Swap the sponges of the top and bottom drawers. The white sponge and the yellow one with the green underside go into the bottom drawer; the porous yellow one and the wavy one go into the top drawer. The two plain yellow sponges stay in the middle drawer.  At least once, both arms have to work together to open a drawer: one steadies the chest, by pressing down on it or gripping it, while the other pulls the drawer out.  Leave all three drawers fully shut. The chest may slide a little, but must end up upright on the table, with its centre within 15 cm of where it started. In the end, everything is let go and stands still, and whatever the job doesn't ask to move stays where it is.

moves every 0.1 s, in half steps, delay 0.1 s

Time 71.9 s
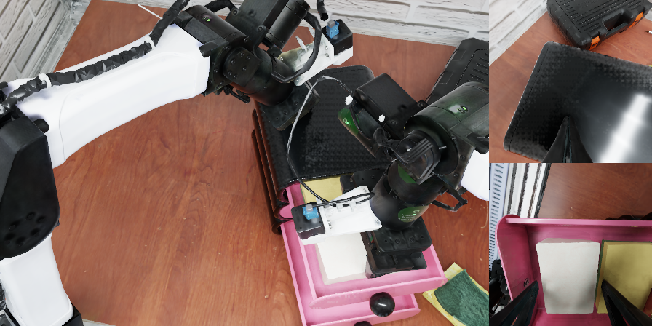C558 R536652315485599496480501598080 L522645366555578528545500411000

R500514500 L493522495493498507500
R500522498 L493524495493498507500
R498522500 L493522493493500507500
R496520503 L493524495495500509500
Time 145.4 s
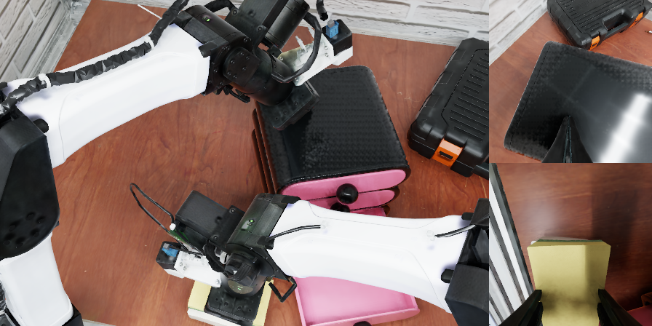C558 R494686308485599504526500597057 L522645366555578528545500411000

R502450500 L495522493495500507500
R500426502 L495522495495500507500
R496404503 L495522495495500507500
R496418503 L493522495495500507500
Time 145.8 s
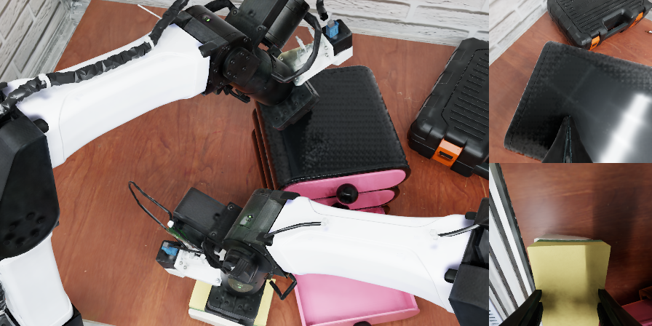C558 R494682308487599503526501597057 L522645366555578528545500411000

R502436500 L495522495495500507500
R506456499 L495522495493500507500
R502464500 L495522495495500507500
R498464502503500506490 L495522495495500507500
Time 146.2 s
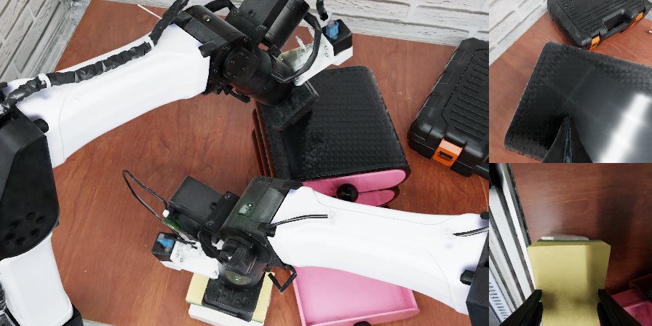C558 R495678308488599502526501597057 L522645366555578528545500411000

R496462503503500506490 L495522495495500507500
R495464505503500508490 L495522495495500507500
R493472505503500506490 L495522495495500507500
R496486503 L493522495495500507500
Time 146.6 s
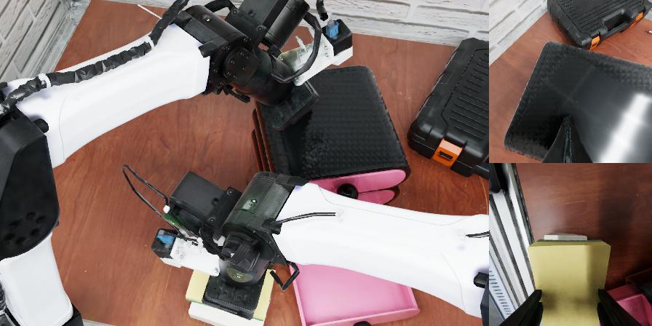C558 R494673308485599504526500597057 L522645366555578528545500411000

L495522495495500507500
R502506500 L495522495495500507500
R502506500 L495522495495500507500
R500506500 L495522495495500507500
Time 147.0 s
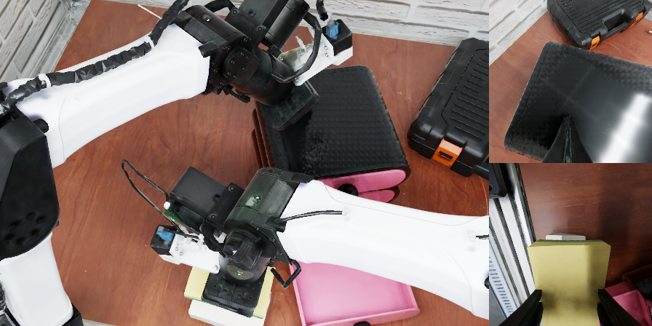C558 R494673308486599504526500597057 L522645366555578528545500411000

R500506500 L495522495495500507500
R500506500 L495522495495500507500
R500506500 L495522495495500507500
R500506500 L493522495495500507500
R500506500 L495522495493500507500
R500506500 L495522495495500507500
R523500504504494499490 L495522495495500507500
R546496508506486499490 L495522495495500507500
R573488514510480500490 L495522495495500507500
R587472522513476502490 L495522495493500507500
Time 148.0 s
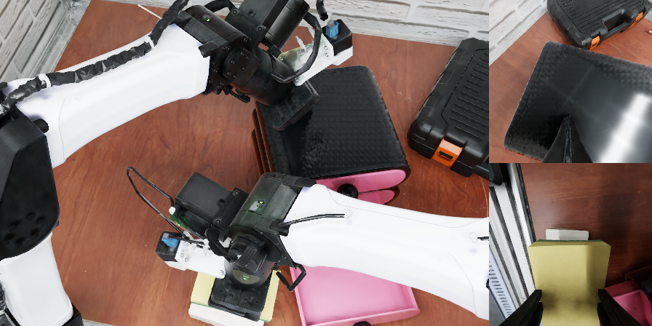C558 R502674307488599503521500598057 L522645366555578528545500411000

R586462528517472505490 L495522495495500507500
R584466528517470505490 L493522495495500507500
R588476525516468501490 L495522495495500507500
R590482525516468499490 L495522493493500507500
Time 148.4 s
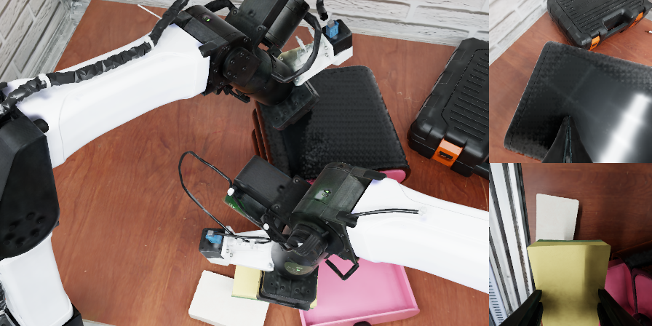C558 R514670310485599507511495599057 L522645366555578528545500411000

R564488519512474500490 L495522495493500507500
R564494517512472500490 L495522495495500507500
R570498520514470500490 L495522495495500507500
R585500520514468500490 L493522495495500507500
